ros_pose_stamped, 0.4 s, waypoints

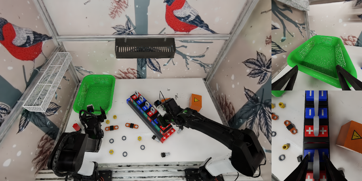R 295 -87 120, 42 31 -85, 60 -80 1, 36. L 354 340 135, 94 32 -12, 32 -95 -2, 90. Camera -111 72 887, 64 -1 -77, -2 -100 0
right_pose: {position: {x: 0.2954, y: -0.0873, z: 0.1197}, orientation: {x: -0.912, y: -0.308, z: -0.258, w: 0.083}}
right_gripper: {position: 0.0357}
left_pose: {position: {x: 0.3540, y: 0.3403, z: 0.1346}, orientation: {x: -0.738, y: -0.115, z: -0.655, w: 0.116}}
left_gripper: {position: 0.0904}

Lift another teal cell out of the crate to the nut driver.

right_pose: {position: {x: 0.2977, y: -0.0859, z: 0.1223}, orientation: {x: -0.911, y: -0.307, z: -0.263, w: 0.085}}
right_gripper: {position: 0.0359}
left_pose: {position: {x: 0.3540, y: 0.3403, z: 0.1347}, orientation: {x: -0.738, y: -0.115, z: -0.655, w: 0.116}}
